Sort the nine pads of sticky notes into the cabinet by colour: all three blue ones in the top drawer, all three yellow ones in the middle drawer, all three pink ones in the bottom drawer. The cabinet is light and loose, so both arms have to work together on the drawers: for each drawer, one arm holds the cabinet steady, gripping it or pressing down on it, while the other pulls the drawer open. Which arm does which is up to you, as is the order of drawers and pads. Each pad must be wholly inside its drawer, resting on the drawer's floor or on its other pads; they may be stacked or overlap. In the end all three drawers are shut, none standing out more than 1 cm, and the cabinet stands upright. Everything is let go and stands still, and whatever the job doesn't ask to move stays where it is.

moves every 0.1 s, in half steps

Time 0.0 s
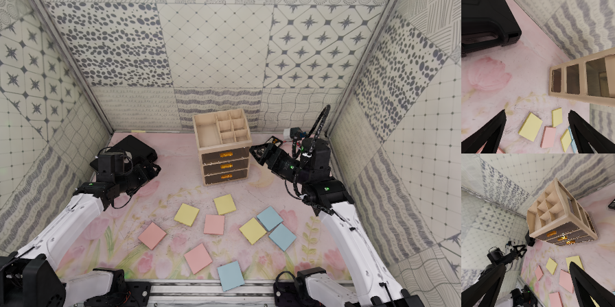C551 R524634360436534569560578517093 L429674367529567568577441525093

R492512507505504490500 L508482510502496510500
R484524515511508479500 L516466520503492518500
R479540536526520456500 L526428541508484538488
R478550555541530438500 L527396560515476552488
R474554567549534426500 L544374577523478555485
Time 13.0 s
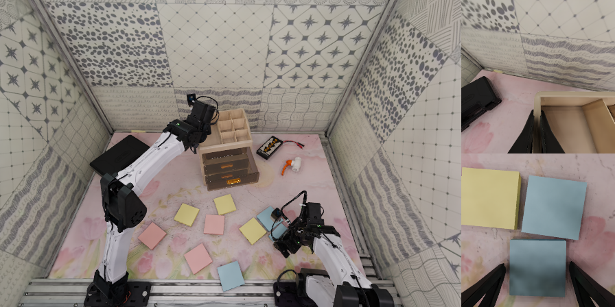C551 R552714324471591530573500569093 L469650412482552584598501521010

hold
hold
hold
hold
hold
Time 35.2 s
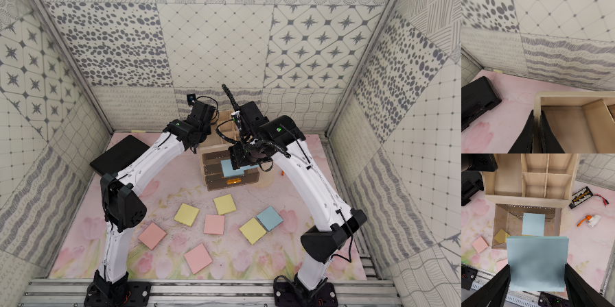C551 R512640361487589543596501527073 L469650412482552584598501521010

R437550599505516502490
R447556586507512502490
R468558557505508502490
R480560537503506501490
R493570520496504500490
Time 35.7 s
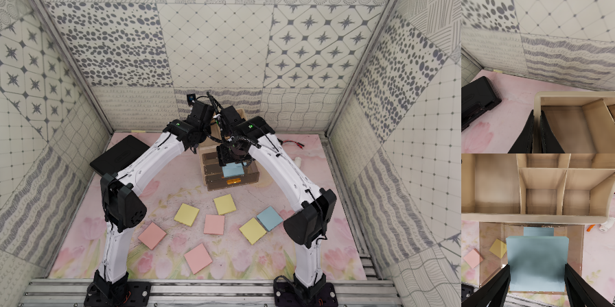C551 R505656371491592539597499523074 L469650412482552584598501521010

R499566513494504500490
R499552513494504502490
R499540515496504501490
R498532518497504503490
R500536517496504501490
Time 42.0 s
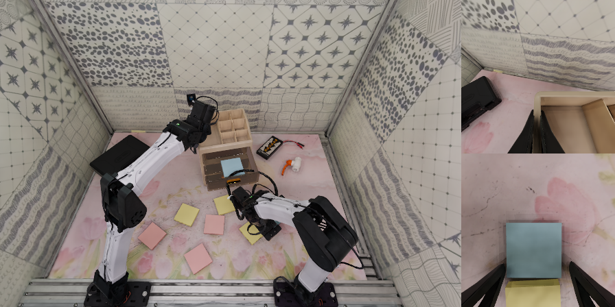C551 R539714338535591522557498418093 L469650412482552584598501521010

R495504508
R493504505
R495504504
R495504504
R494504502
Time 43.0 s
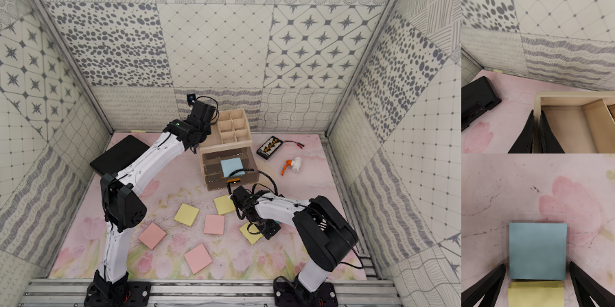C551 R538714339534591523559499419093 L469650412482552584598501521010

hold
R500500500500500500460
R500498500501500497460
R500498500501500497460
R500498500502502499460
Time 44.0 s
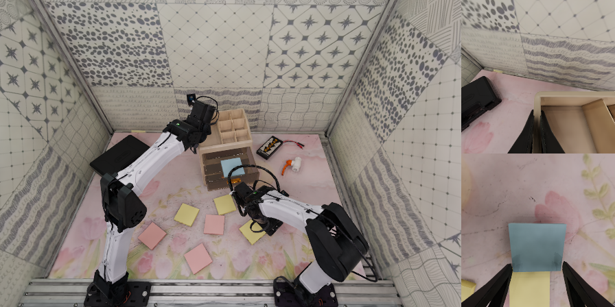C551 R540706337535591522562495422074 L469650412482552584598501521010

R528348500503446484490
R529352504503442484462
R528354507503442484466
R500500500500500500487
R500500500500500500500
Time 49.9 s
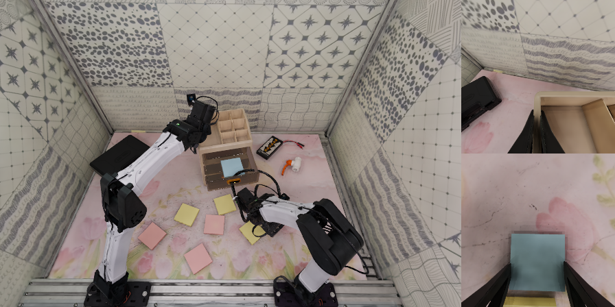C551 R544714340539587530563499422074 L469650412482552584598501521010

R497498499500502500460
R501474497497500499490
R502448495497496497490
R512414498492480495490
R519386499486462492490
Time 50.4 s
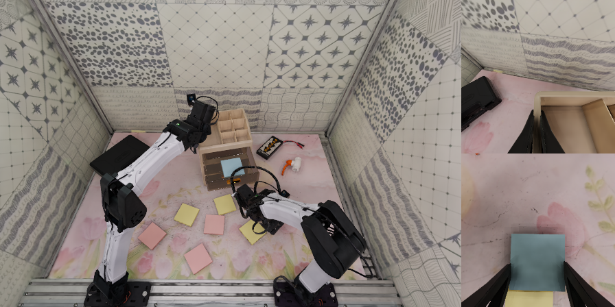C551 R543709340539587528563496423074 L469650412482552584598501521010

R527368505489450493490
R531364510489444493490
R530366510492442495490
R523366515492442495490
R513366517492442496490
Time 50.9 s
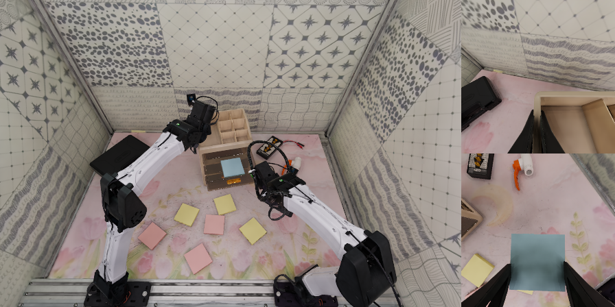C551 R548679346529588537583496445074 L469650412482552584598501521010

R506366517493444498490
R496366517496446500490
R488364519497448499490
R465370532504448499490
R449378547508448499490
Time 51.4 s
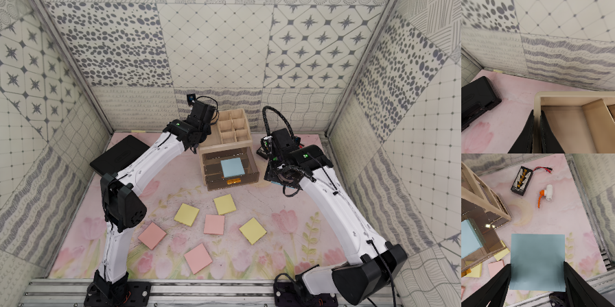C551 R546651353516587546595498470074 L469650412482552584598501521010

R419404556513446500490
R398422564517446500490
R371454561518446502490
R359474564520448503490
R354494561521452505490
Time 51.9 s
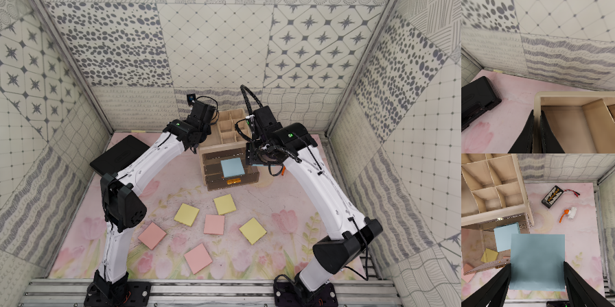C551 R526641364501585553600498501074 L469650412482552584598501521010

R352500562524456508490
R371510555521464509490
R390518548519472512490
R428530536512482510490
R453546522507488508490
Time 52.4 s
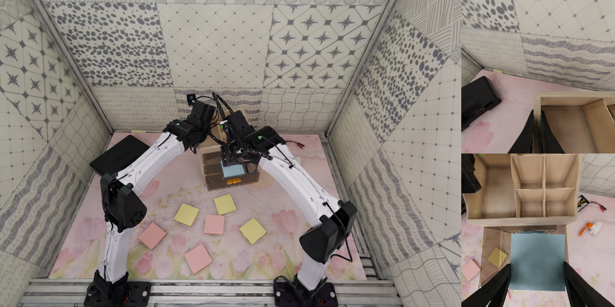C551 R508650370492583554598498518074 L469650412482552584598501521010

R469558514500490504490
R476562511497492503490
R477548513498494505490
R480540516498494505490
R481534518500496504490
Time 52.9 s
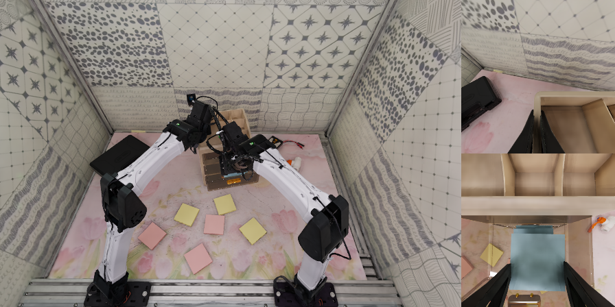C551 R507662369492587548598498520074 L469650412482552584598501521010

R485532516500496504490
R487520516
R487508516504498505490
R487498516507498506490
R488496513507498506490
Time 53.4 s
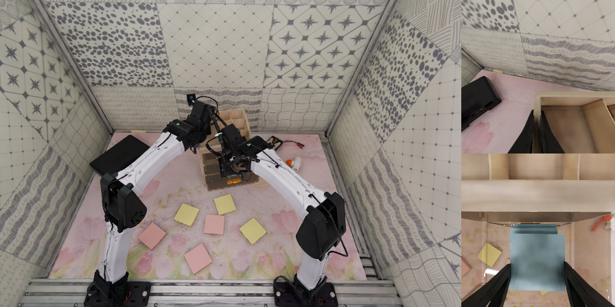C551 R506666369493589545598498521074 L469650412482552584598501521010

R488496513507498506490
R488496513507498506490
R490498512506498504490
R493498509
R496500506
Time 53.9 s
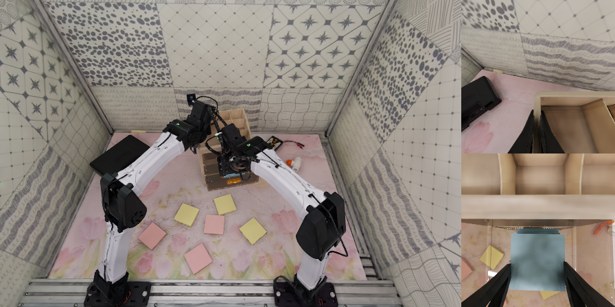C551 R505666371490588547598499521074 L469650412482552584598501521010

hold
hold
hold
hold
R501500497500500500520
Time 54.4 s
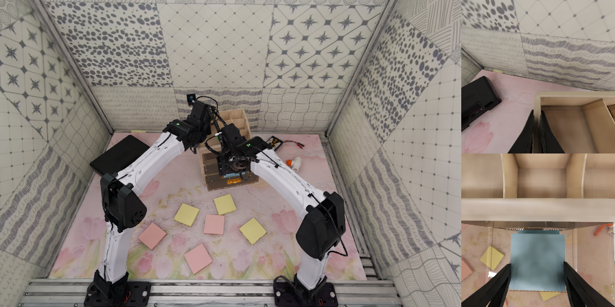C551 R505666371490587548598499522074 L469650412482552584598501521010

R501500497500500500520
R505474490499500498518
R508448482
R507398489518506504500
R506362500538512509500
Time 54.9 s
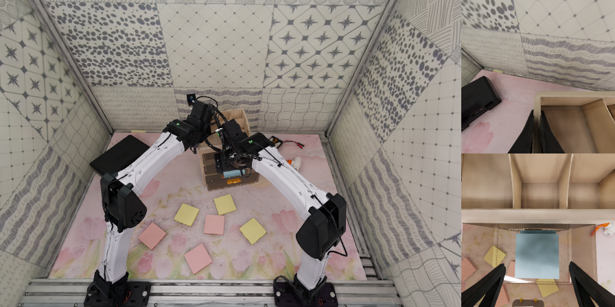C551 R505661371490587549598500521093 L469650412482552584598501521010

R516364464561514513500
R525364424578516520500
R519388397589512531500
R505400404596510541500
R489490431582504535500
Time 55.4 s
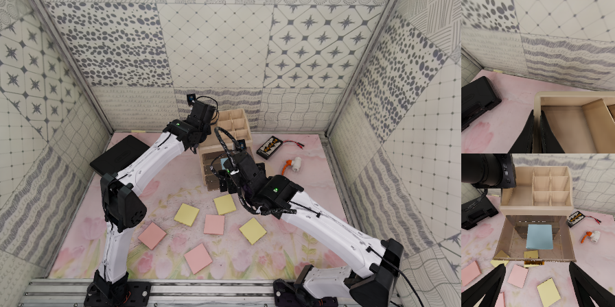C551 R508647353483561578598500522093 L469650412482552584598501521010

R478570448565500525500
R482588496545502513500
R482560532533504509500
R477486564530504517500
R474456574524502519500
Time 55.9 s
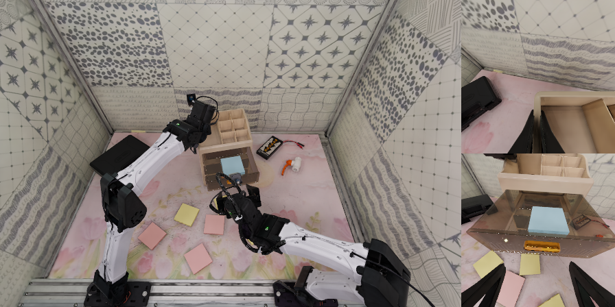C551 R505669350480542588597495525093 L469650412482552584598501521010

R473454587518500514500
R466460598513498512500
R464458614511498511500
R464458620509498512500
R466458609509498512500
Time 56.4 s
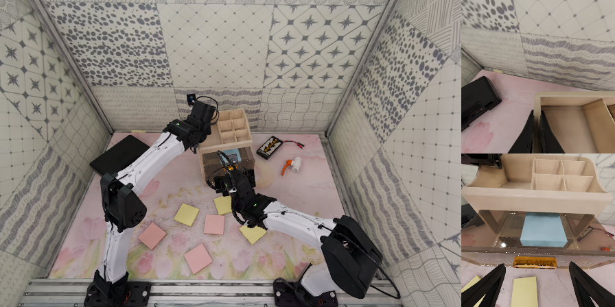C551 R502670371483541590598495521093 L469650412482552584598501521010

R469458595510498509500
R473460570510496509500
R478460555510498509500
R481462535510498509500
R485462523510498509500
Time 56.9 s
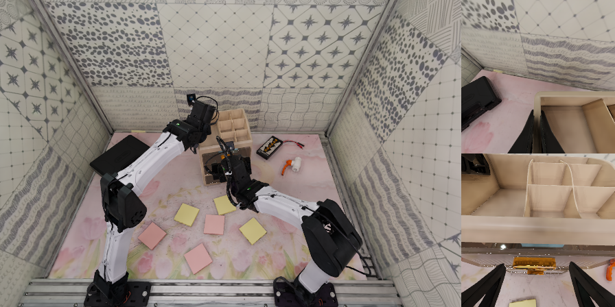C551 R500669382483540590598496521093 L469650412482552584598501521010

R488462513509498507500
R489464511509498507500
R489464511509498507500
R489464511509500507500
R491468510507500508500
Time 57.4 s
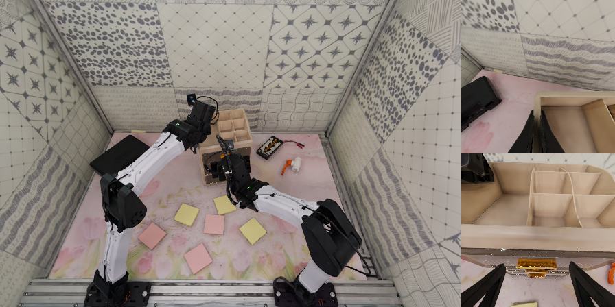C551 R499667383481538591598497521093 L469650412482552584598501521010

R494478507507500506500
R499490503
hold
hold
R501504497
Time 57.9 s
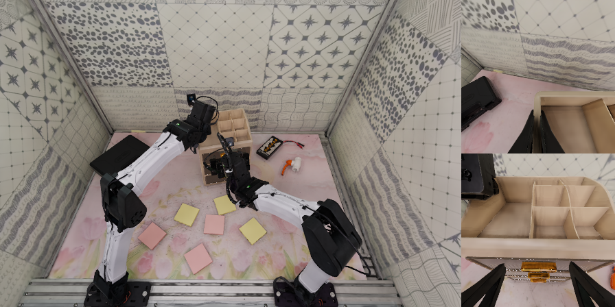C551 R498664384480535592598499521093 L469650412482552584598501521010

R501504497
R502504499
R502504499
R501504497
R501504497
R501504497
R502504499
R503506486
R507506474
R509534445483498496500
R513550422472496493500
R506582404452492490500
R500618393432488485500
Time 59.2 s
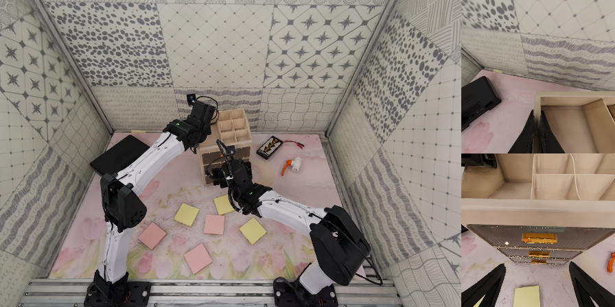C551 R500672375479548586597499524093 L469650412482552584598501521010

R497642396424488480500
R495648395421486478500
R491634407428488480500
R489620419435490480500
R489588438451492484500
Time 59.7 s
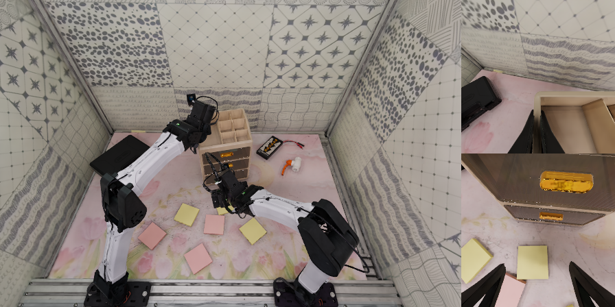C551 R499697360482580557595499531093 L469650412482552584598501521010

R490562450463494488500
R496534465478496491500
R495516476487498494500
R496506484492498496500
R497504486492498496500
